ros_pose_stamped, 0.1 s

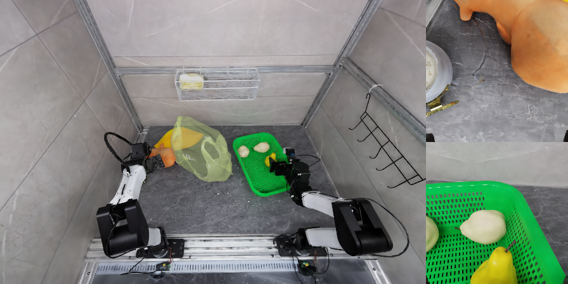R 378 -269 140, 96 9 -28, 10 -100 1, 93. L 339 389 131, 50 15 -85, 45 -89 11, 93. Camera -123 76 883, 64 0 -77, -1 -100 0
right_pose: {position: {x: 0.3775, y: -0.2695, z: 0.1396}, orientation: {x: -0.798, y: -0.041, z: -0.601, w: 0.025}}
right_gripper: {position: 0.0934}
left_pose: {position: {x: 0.3387, y: 0.3892, z: 0.1308}, orientation: {x: -0.933, y: -0.237, z: -0.270, w: 0.010}}
left_gripper: {position: 0.0934}

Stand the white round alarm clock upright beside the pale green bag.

left_pose: {position: {x: 0.3316, y: 0.4209, z: 0.1299}, orientation: {x: -0.939, y: -0.308, z: -0.150, w: -0.022}}
